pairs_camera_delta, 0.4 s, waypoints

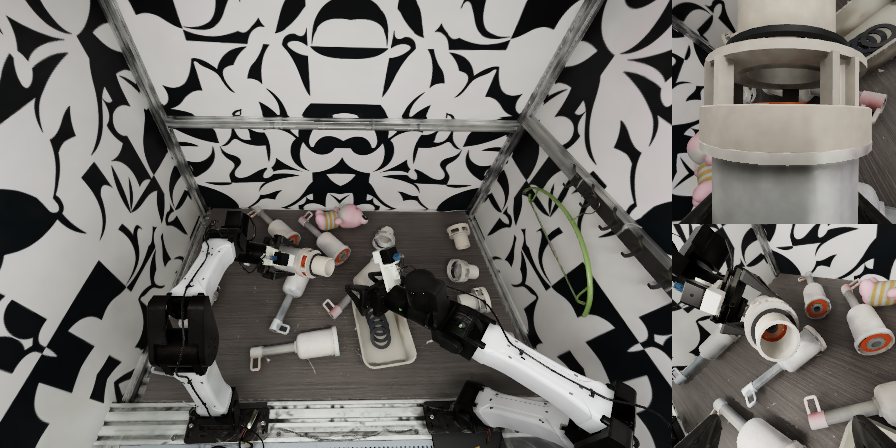R 63 144 697, -71 -21 68, 71 -22 67, 79. L -126 105 829, 83 22 51, -18 98 -13, 71. Camera 900, 4 -65 -76

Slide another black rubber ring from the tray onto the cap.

R: position x=+41 y=+14 z=+14 rotation rx=-4.5 ry=+10.2 rz=+7.0 grip=+1 | L: position x=-57 y=-10 z=+33 rotation rx=-6.1 ry=-11.4 rz=-0.2 grip=-14
